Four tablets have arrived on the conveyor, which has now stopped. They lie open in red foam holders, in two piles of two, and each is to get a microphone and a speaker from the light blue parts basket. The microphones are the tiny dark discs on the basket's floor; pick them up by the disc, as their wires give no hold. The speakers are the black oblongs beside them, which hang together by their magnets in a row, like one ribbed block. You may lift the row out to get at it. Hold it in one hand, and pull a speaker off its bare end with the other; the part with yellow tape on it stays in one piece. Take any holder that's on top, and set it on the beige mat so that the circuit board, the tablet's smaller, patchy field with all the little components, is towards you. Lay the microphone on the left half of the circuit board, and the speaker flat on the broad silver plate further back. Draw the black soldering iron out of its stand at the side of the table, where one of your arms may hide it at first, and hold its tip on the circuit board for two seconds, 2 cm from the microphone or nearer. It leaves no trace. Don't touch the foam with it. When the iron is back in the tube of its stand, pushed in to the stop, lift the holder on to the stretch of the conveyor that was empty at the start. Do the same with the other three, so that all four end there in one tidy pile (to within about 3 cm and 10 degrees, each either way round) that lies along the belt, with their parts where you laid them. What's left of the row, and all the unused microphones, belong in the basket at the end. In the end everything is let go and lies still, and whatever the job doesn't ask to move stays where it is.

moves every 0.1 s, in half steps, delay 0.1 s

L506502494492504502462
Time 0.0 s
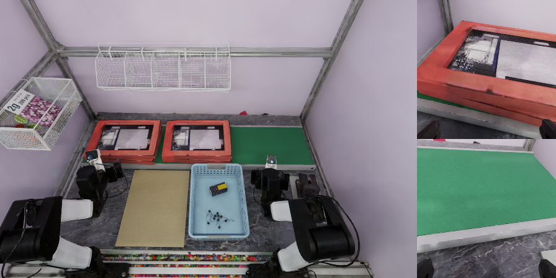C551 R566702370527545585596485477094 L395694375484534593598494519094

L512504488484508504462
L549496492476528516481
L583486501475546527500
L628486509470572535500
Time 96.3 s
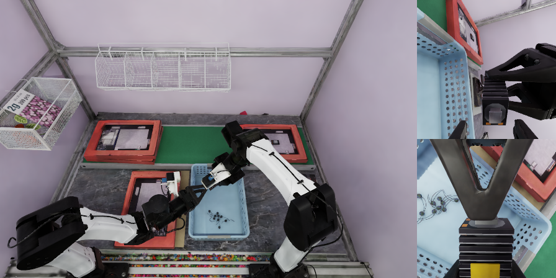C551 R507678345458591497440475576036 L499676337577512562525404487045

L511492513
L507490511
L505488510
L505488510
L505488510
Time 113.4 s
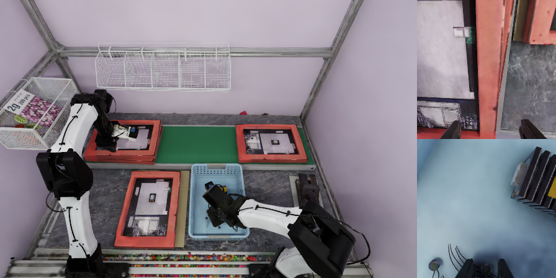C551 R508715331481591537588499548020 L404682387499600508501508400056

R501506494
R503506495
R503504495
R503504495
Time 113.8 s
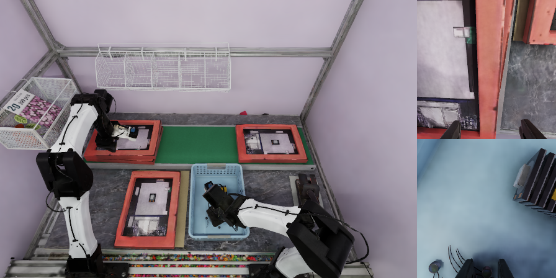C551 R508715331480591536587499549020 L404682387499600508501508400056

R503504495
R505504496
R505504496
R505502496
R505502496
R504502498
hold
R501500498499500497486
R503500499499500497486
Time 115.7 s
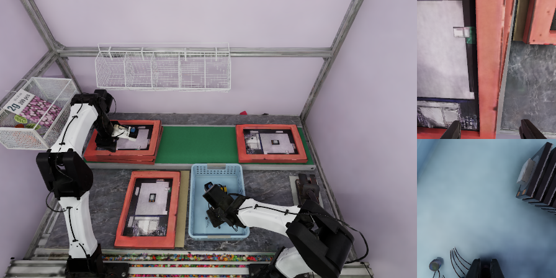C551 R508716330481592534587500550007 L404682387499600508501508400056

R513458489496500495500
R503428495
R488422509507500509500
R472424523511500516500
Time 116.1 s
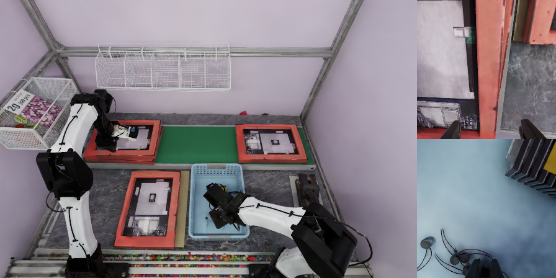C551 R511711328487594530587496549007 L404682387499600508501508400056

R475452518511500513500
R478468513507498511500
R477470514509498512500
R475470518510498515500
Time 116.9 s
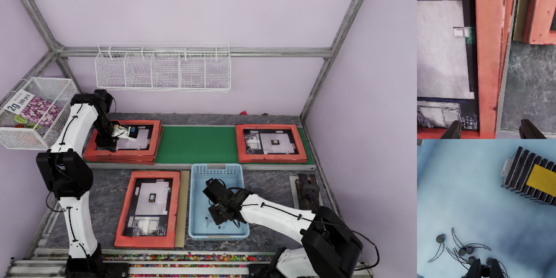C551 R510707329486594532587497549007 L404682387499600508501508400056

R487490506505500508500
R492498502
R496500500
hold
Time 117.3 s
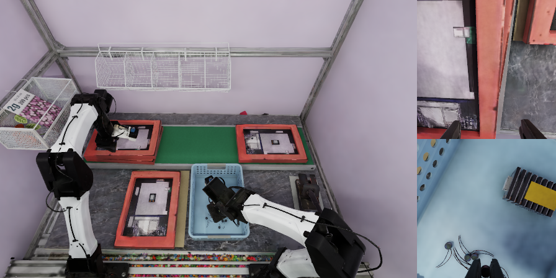C551 R508705331482592535587498549007 L404682387499600508501508400056

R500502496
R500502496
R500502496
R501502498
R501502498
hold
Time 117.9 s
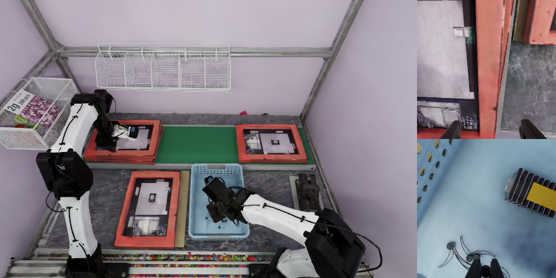C551 R508705330481592535587499549007 L404682387499600508501508400056

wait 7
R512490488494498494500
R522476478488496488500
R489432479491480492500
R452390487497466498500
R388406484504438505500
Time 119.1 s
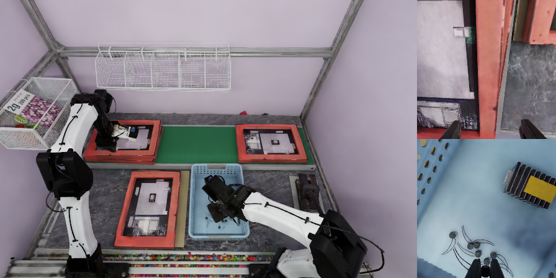C551 R506696329481593532584499554007 L404682387499600508501508400056

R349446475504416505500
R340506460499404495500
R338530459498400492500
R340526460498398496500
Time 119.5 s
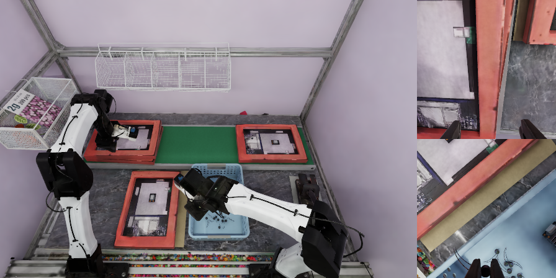C551 R481691325469593521555499584008 L404682387499600508501508400056

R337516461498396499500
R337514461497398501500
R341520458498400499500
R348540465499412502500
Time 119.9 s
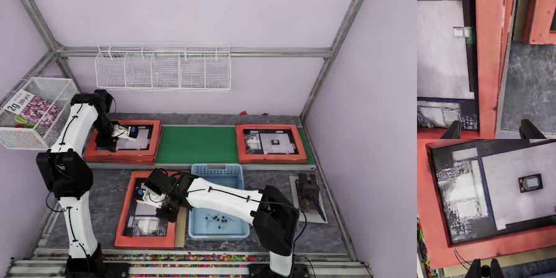C551 R453692321461592504509499600008 L404682387499600508501508400056

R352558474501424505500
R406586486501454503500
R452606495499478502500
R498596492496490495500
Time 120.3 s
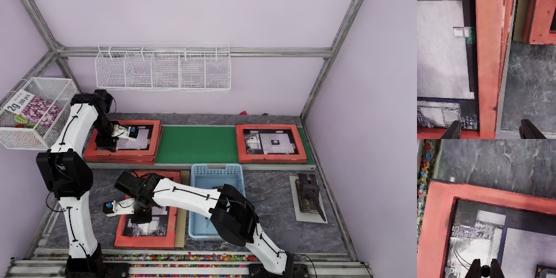C551 R434702319459591495482497598007 L404682387499600508501508400056

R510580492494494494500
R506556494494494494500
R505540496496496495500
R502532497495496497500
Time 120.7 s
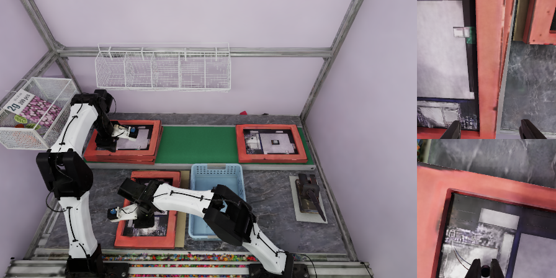C551 R435708318461592494482498598007 L404682387499600508501508400056

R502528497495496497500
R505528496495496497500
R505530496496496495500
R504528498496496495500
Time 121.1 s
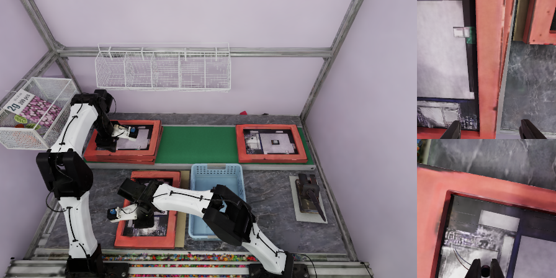C551 R435710318461592493481499598008 L404682387499600508501508400056

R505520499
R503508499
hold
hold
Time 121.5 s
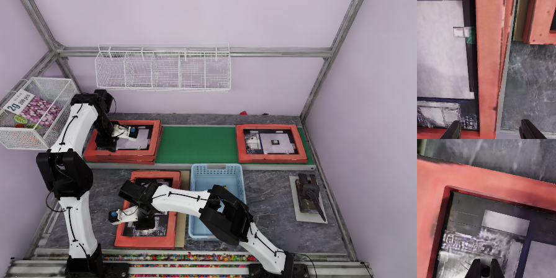C551 R435712317462592492479500598007 L404682387499600508501508400056

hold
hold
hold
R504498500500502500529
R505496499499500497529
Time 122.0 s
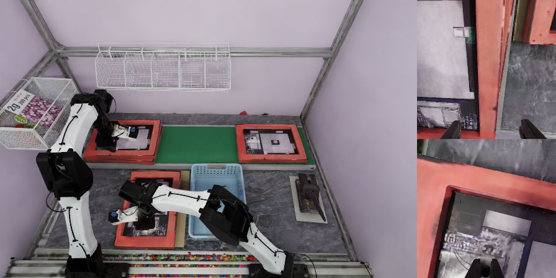C551 R435712317462592491479501598019 L404682387499600508501508400056

R511488497499500495516
R514480499501502494500
R510424503504502500500
R501370505507502509500
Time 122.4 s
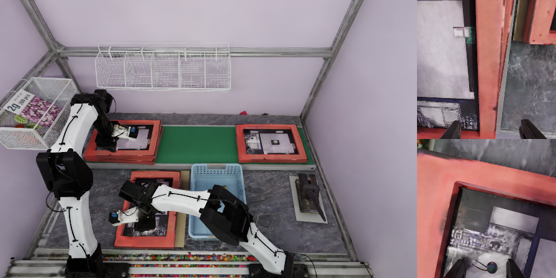C551 R437712316465593488479504598035 L404682387499600508501508400056

R520352540511510516500
R547350570513516522500
R590382598510524518500
R619422613507528511500
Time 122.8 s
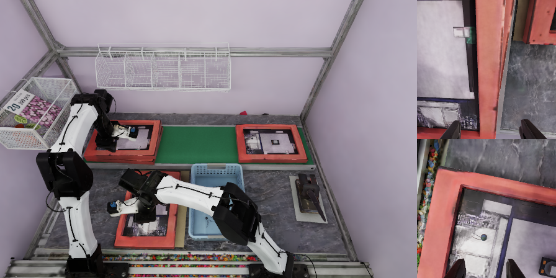C551 R442693324458590494485499599035 L404682387499600508501508400056

R631454609504528505500
R625460598502526504500
R619452592503524507500
R619446592504524509500
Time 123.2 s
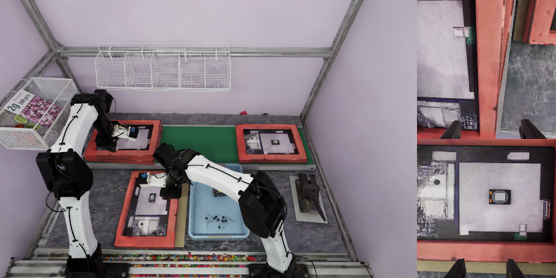C551 R464690343458591501503500600035 L404682387499600508501508400056

R624444588504526509500
R629446584505526508500
R637450568505528508500
R642454555508528507500
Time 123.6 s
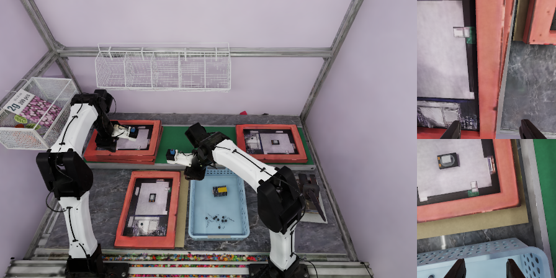C551 R486685360457590510521500598035 L404682387499600508501508400056

R649458531508530507500
R652458519508530507500
R653460505508530507500
R653460501508530507500
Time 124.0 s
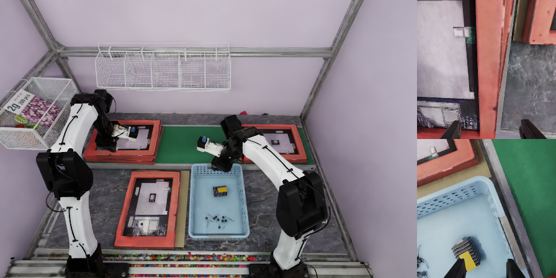C551 R513682366458589519541499591035 L404682387499600508501508400056

R653464494508530507500
R652466491509530505500
R650472476509534505500
R648474463510536503500
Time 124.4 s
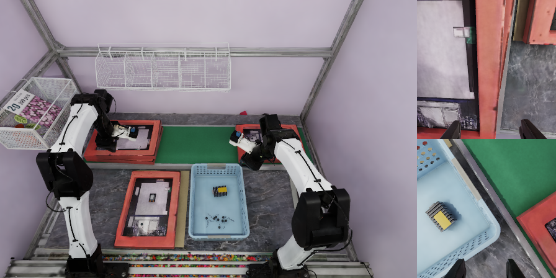C551 R541679367462587530560498580035 L404682387499600508501508400056

R641478440510538503500
R634478429512538503500
R626484414512538503500
R620486409513540501500
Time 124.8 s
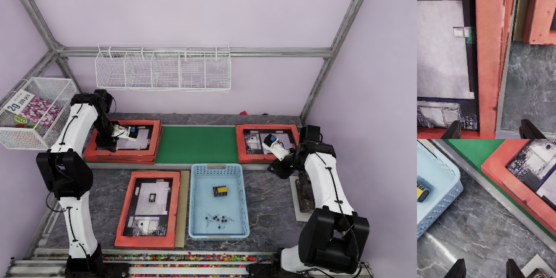C551 R563677358469586540577497564035 L404682387499600508501508400056

R612492399514542499500
R603498389514546499500
R587504377514550497500
R573510371515552495500
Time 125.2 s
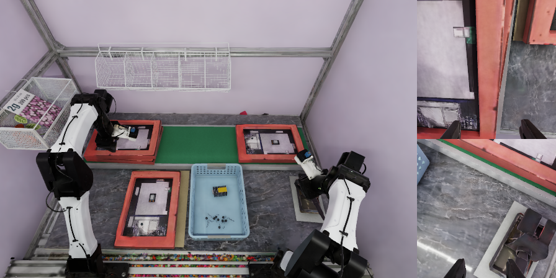C551 R588678338486583554594494534035 L404682387499600508501508400056

R555514372515550495500
R547516379513548494500
R532514412509536496500
R520512440505526499500
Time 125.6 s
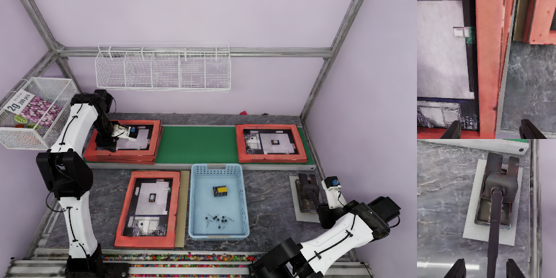C551 R599681316509581559599489500035 L404682387499600508501508400056

R504506474504510500500
R495502490
R489498498
R488498500
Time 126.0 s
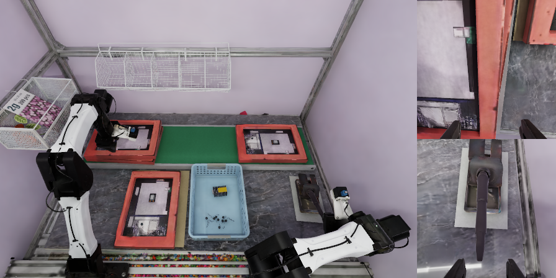C551 R601682313511580559599489496035 L404682387499600508501508400056

R490498501
R490498501
R493498500
R496500500
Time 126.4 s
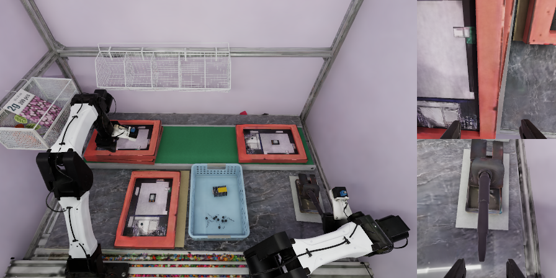C551 R600682313511579560599489496035 L404682387499600508501508400056

hold
hold
hold
hold
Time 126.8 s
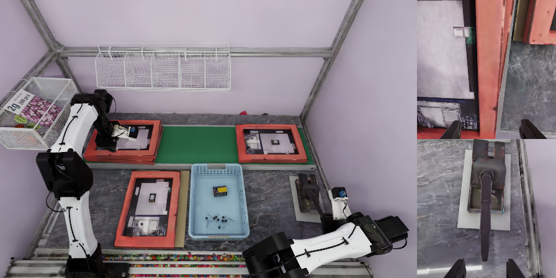C551 R599682313511579560599490496035 L404682387499600508501508400056

R514504511502506497500
R530508520502514492500
R534528541503514490500
R536542557503514490500
R529548552500510493500
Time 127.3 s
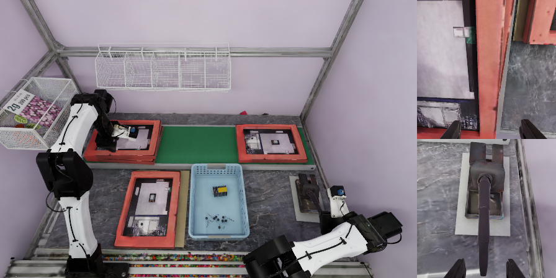C551 R599687318511578561599490495035 L404682387499600508501508400056

R529544541500508493500
R523534528499506495500
R515530518497504498500
R513516513496504495500
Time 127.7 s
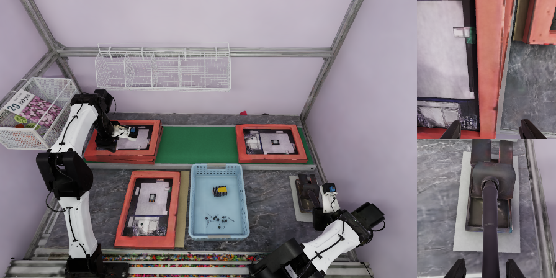C551 R599693323510579561600492495035 L404682387499600508501508400056

R516508508496504495500
R517502503497504493500
R518502501497504493500
R515502502497504493500
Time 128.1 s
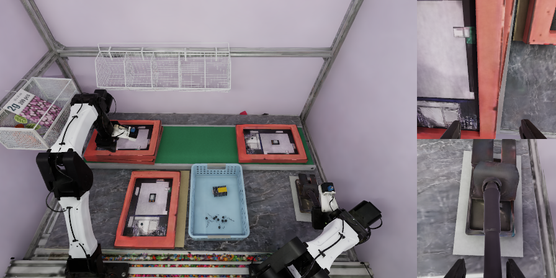C551 R599695324509579561600492496035 L404682387499600508501508400056

R515502502497504493500
R512502500498504496500
R507502500
R504500500
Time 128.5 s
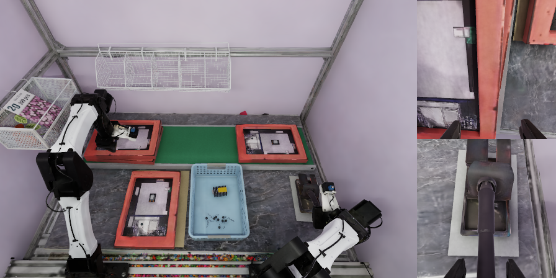C551 R601695324512579560599490494035 L404682387499600508501508400056

hold
hold
hold
hold
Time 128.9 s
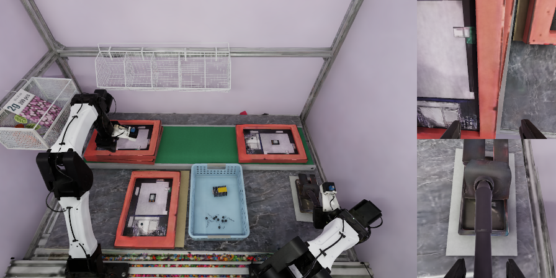C551 R601695324512580559599490493035 L404682387499600508501508400056

R497498501500500500465
R495500501500500500465
R496500500500500500486
R497500501501500498487
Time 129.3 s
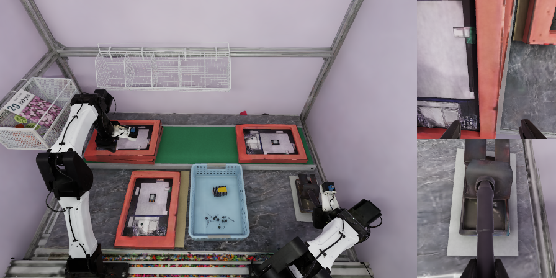C551 R601695324512580559599490494014 L404682387499600508501508400056

R497500501500500500487
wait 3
R484496484499496502490
R470494468499490506490
R467486454499490506490
R464482451500488507490
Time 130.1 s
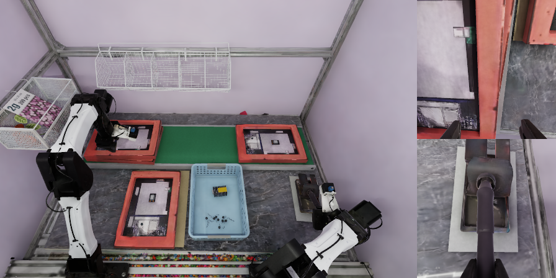C551 R600694321513580559599489493014 L404682387499600508501508400056

R465478453500488507490
R469472458501488505490
R469470458501488505490
R469470458503488507490
